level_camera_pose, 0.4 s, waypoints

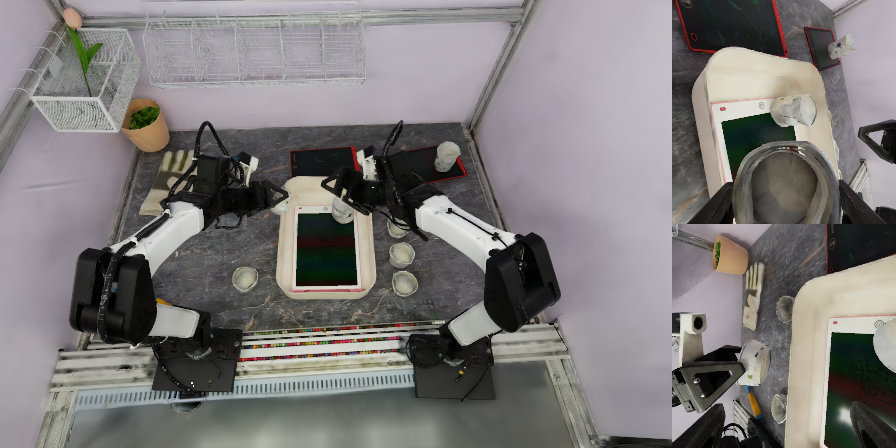R 18 711 501, -75 53 40, 60 80 7, 88. L -135 747 501, 70 57 42, 68 -72 -15, 61. Camera 916, 2 87 50, 100 -2 0
R505678375425553540560580507088 L466687375570557542568428485061

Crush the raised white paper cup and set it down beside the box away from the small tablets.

R511688380457577546589544510089 L449697375535581546593464492058
